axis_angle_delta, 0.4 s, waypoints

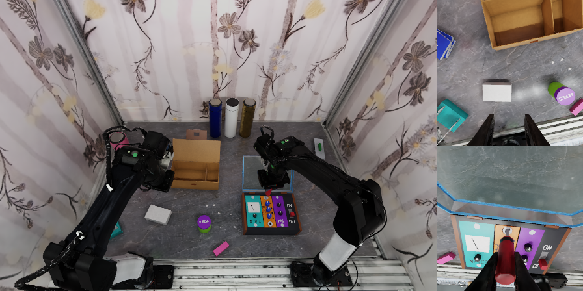R 273 -146 137, -1 -1 -100, 12 -99 1, 20. L 250 238 211, 24 -6 -97, -26 -96 0, 35. Camera -116 62 882, 62 -2 -78, -1 -100 1

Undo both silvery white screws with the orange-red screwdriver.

right position: 0.2 0.2 0.3; rotation: 0.01 0.01 1.00 42.0; gripper: 0.7
left position: 0.0 0.0 0.0
